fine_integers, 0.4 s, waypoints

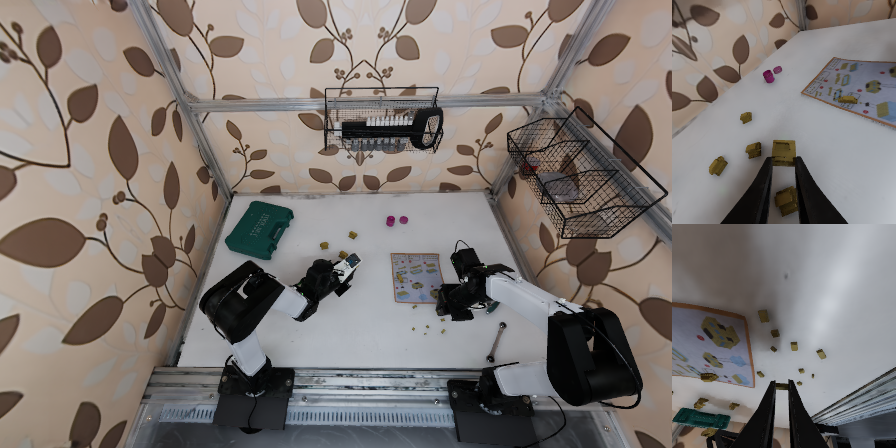R 213 -211 51, 3 27 -96, -98 -17 -8, 13. L 333 64 80, 72 -54 -43, -68 -66 -32, 24. Camera -135 51 881, 63 7 -78, 7 -100 -4
21285,-21126,5076,-22240,18608,2248,1300,33256,6438,7984,22308,-12136,15816,2426

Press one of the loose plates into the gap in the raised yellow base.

29509,-7463,10125,-24411,13094,1689,0,33249,6435,7979,22301,-12134,15824,30
